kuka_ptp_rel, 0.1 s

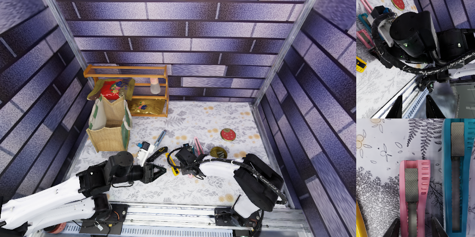R joints 51 92 43 -21 14 33, 230 -83 17, 40 11 -91, 26 -97 0, 37. L joints -60 44 38 -21 9 -52, 123 35 222, 30 -84 -46, -40 -55 73, 28. Camera -115 -42 849, 63 3 -77, 3 -100 0

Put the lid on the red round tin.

R: PTP_REL {A1 0.23, A2 -1.35, A3 1.08, A4 -2.41, A5 0.10, A6 0.20}
R: GRIP(37.0)
L: GRIP(28.2)
